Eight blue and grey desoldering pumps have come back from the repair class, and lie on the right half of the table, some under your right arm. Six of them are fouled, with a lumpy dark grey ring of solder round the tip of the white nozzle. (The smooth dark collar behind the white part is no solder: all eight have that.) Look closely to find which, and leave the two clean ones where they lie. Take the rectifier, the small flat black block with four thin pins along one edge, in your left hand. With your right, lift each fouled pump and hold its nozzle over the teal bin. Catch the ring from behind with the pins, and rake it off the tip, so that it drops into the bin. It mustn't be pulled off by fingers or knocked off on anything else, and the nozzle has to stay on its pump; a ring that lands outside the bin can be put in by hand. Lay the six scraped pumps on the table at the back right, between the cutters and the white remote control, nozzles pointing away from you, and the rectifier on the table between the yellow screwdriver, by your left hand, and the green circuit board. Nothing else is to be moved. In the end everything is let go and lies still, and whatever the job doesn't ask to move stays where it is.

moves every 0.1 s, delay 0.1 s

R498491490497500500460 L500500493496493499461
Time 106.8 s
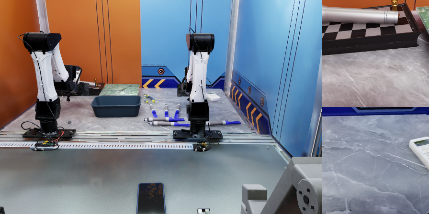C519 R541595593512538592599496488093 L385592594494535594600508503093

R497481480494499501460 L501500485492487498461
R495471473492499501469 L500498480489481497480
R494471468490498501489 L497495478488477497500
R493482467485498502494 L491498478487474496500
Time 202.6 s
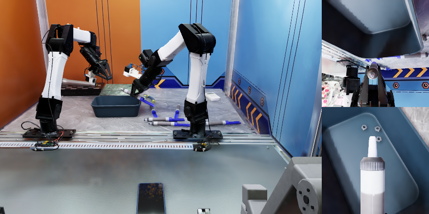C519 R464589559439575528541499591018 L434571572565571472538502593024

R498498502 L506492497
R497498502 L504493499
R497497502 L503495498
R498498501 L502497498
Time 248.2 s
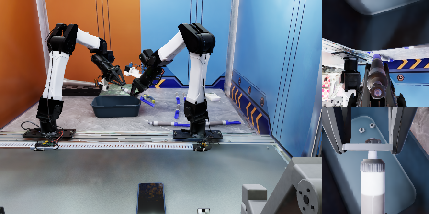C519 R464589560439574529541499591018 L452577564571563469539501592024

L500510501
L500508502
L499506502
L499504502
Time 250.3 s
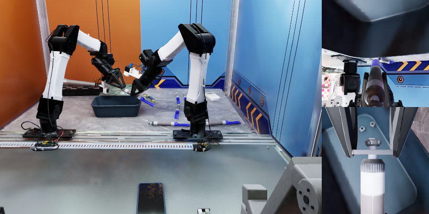C519 R464589560439574528541499591018 L451580564571563469539501592024

L490498504
L487497506
L485495507
R503501500 L482494509501499503490
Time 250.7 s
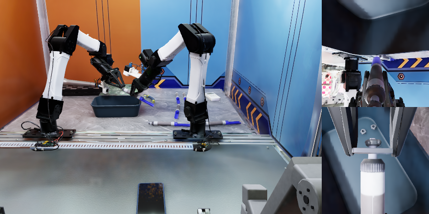C519 R463588560438573529541499591018 L450579564572561468540501592024

R503502499 L481492510502499504490
R504503498 L482491509502499505490
R505506496498500497490 L480491510503499506490
R507509494497500496490 L478491511503499507490
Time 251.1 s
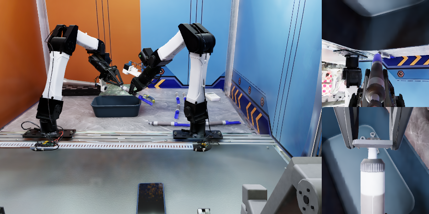C519 R462586561436571530540497592018 L448577565573560467540501592024

R508512493496501495490 L476492512503499507490
R510514492495501494490 L475492512503499508490
R511516491495501494490 L474493512503498508490
R509514494496501495490 L480489508502499506490
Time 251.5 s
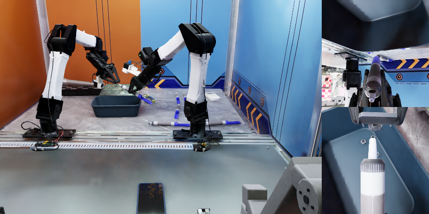C519 R462586561436571530540498592018 L442575569570565470539501592024

R506510497498501497490 L489485501501501503490
R504508499 L492483500501502502490
R502506500 L491483501500501502490
R501503501 L493486500
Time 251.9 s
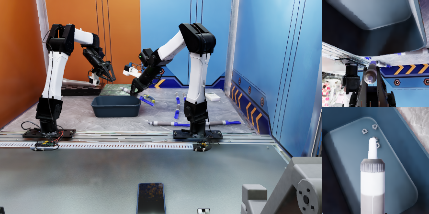C519 R464588559439574528540499591018 L437573571567569472538500592024

R500501502 L497490498
L500492496
R499500502 L501492496
L502492497
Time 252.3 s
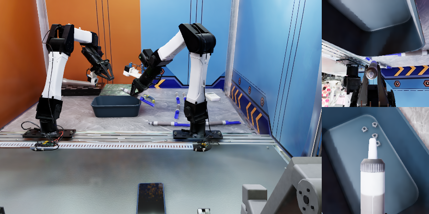C519 R464588559439574528541499591018 L436572572566570472539501592024

L502492498
L502492498
L502494499
L502496499
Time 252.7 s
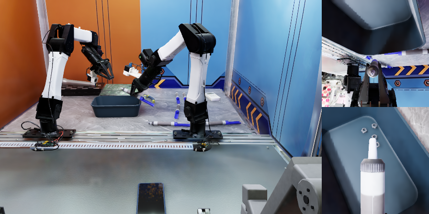C519 R464588560439574528541499591018 L436570571566570471539501592024

L502498499
L502498499
L502499500
R500502499 L502499500
L502499500
L502499500
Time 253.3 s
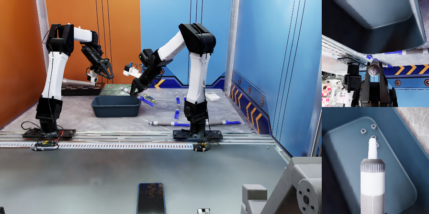C519 R464588560438573529541499591018 L436570571566570471539502592024

hold
hold
hold
R513500504499505499490
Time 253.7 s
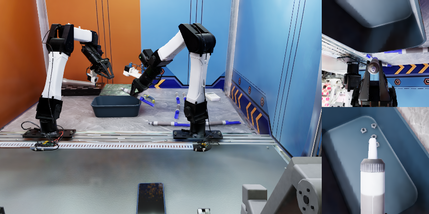C519 R464588560439574528541499591018 L436570571566569471539502592024

R526501509499510497490
R534502519498515496490
R534499525498517496490
R529497530498518496490
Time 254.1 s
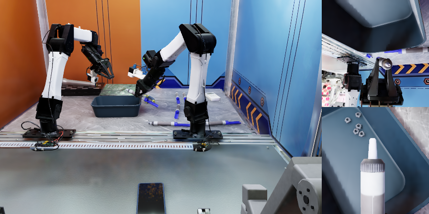C519 R471591564444576533549498587018 L436570571566569471539502592024

R525498533497518496490
R522498537496519496490
R522499539496519497490
R523499539496520497490
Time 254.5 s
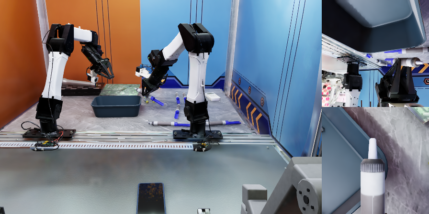C519 R479592574454579540563498578018 L436570571566569471539502592024

R524499538496520497490
R523499538496519497490
R523499538496519497490
R524500537495520497490
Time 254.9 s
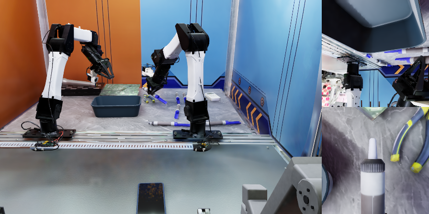C519 R486594586464582544576498565018 L436570571566569471539502592024

R524500537495520497490
R525500536494520497490
R525501536494520498490
R525501535494520498490 L510501495498500496490
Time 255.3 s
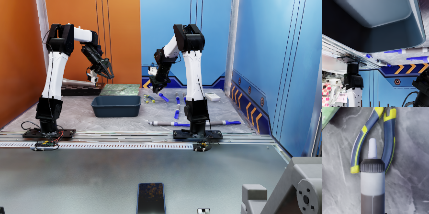C519 R493596599475585546586498551018 L436570571566569471539501592024

R525502533494520498490 L521503490496500492490
R525502533493520498490 L532508484496500492490
R526503532493520498490 L539510480497500495490
R519501521494515498490 L529503487500499497490
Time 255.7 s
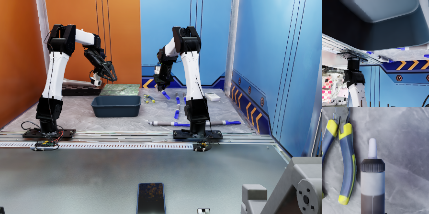C519 R500597611484587546594498535018 L442573568569565467540504592024

R519502519494515498490 L526497491503497497490
R520502521493516498490 L524497493503496497490
R523504530494519499490 L518499494502496498490
R527506531493521499490 L514498496501498499490
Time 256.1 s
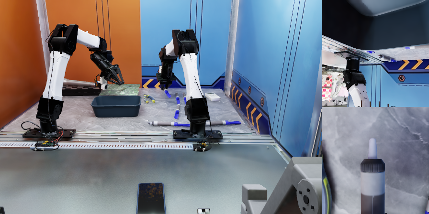C519 R505598620491589544598499522018 L450576564570564467540503591024

R522506516493516499490 L507496500
R516512509493513498490 L500496501
R511516503494510498490 L497497501
R509518506495509499490 L496498501
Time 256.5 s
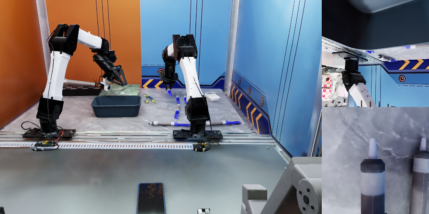C519 R511601628497591542600499509018 L453577563570564468541502591024

R508519503497507499490 L495498501
R508515501498505499490 L495498502
R506510501499504499490 L495498502
R504511501500504499490 L495499501
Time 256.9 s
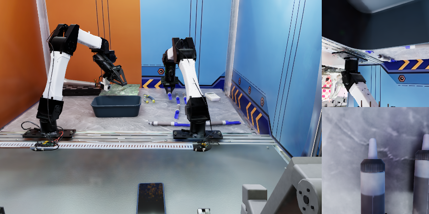C519 R512607629499592539600499504018 L453577564570564468540502591024

R504513500499503499490 L495499501
R504516498498503499490 L495499501
R504516498498503499490 L495499501
R504514498498503499490 L497499500
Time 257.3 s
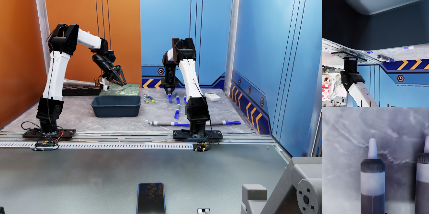C519 R512610630500592539600499504018 L452577564570564468539502592024

R504511498499503499490 L498499498
R504508499499503499490 L498499498
R504506498499503499490 L498499498
R504504499499503499490 L499498499
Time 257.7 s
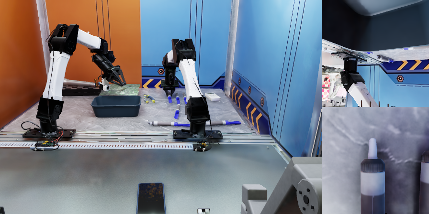C519 R512612630500592539600499504018 L452577564570564468539502592024

R504504499499503499490 L499497499
R504504498498503499490 L499497499
R503504498498503499490 L499498499
R503503498 L500498499
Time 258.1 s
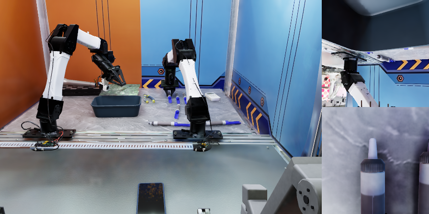C519 R513612630500592539600499503018 L452577564570564469539502592024

R502501498
R501498499
R500497500
R500497500
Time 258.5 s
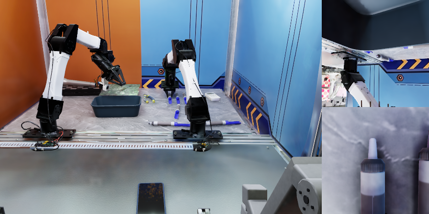C519 R513613629501592538600498501018 L451577564571564469539501592024

R500498500
R500498501
R499498502
R499498502
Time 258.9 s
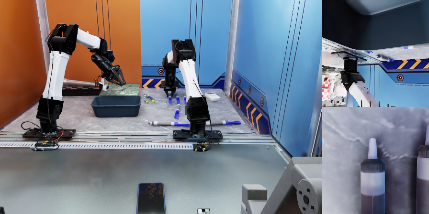C519 R513613629502593537600498501018 L451576564571564469539502592024

R499498502
R500499502
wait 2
R499499501501499500519
R499499501501499500519
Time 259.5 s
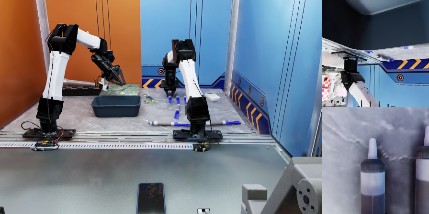C519 R513613629502593537600498501019 L451576564571564469539502592024

R499498501501499500516
R499496501
R499482500
R499467500500498500500
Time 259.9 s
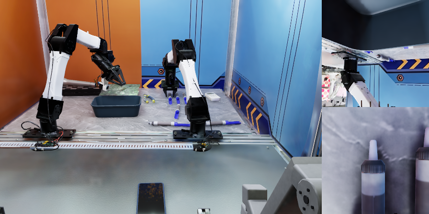C519 R513613629502593538600498501035 L451576564571564469539502592024

R498459492500494500506
R498457481500490500506
R497469463498485500500
R496476454499481500500
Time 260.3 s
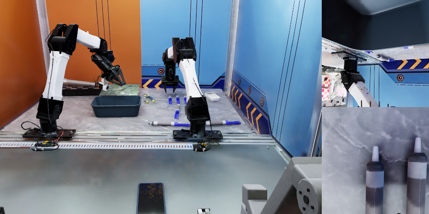C519 R513605628501592538600497505041 L451576564571564469539502592024

R494484451500479501500
R491488455502477502500
R489490458503477502500
R488490459504476502500
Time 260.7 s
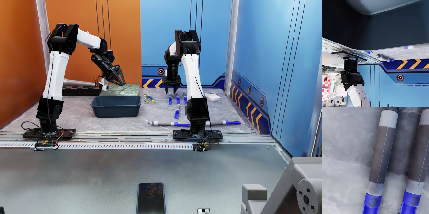C519 R514603612495594533598497522041 L451576564571564469539502592024

R487489459505476503500
R486489458505476503500
R486489457505476503500
R486491457504476503500
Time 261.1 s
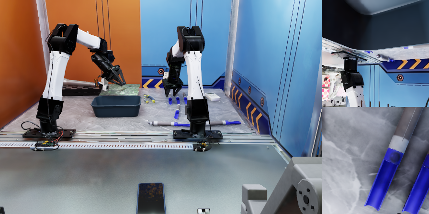C519 R513603599488594532592498540041 L451576564571564469539502592024

R486492456504476503500
R484494454503475503500
R484495452503475503500
R483496451502475503500
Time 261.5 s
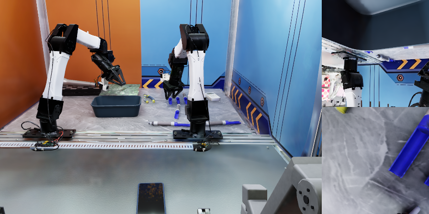C519 R512602586481593530582498557041 L451576564571564469539502592024

R484496451502475503500
R485497450501475503500
R486499448501475503500
R486500446500475503500
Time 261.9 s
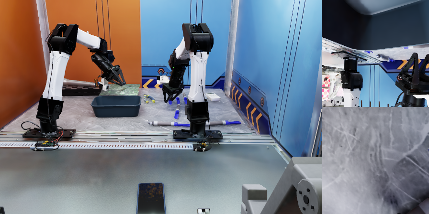C519 R510602573475593528569497572041 L451576564571564469539502592024

R487501444499475502500
R487502443498475502500
R488503442498475502500
R489504440497475502500
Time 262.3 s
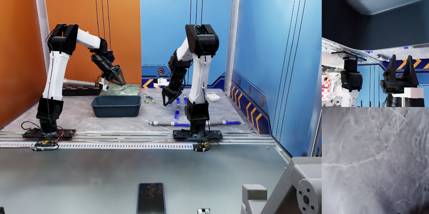C519 R507601559470592523553496585041 L451576564571564469539502592024

R490504440497475502500
R490504440496476502500
R492504454496482502500
R493505456496483502500
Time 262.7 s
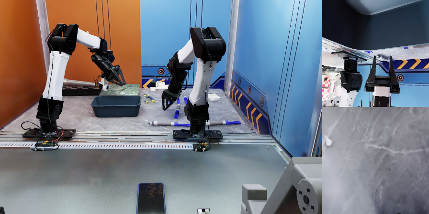C519 R505602546466592517534495594041 L451576564571564469539502592024

R495506458496485502500
R495507456495484502500
R496505464495488502500
R496507469495489502500
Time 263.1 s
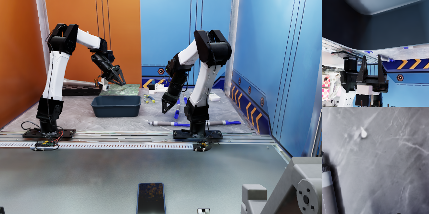C519 R504602538464592513522495597041 L451576564571564469539502592024

R497509470495490502500
R497509470496490502500
R497508472496491502500
R496507474496492502500
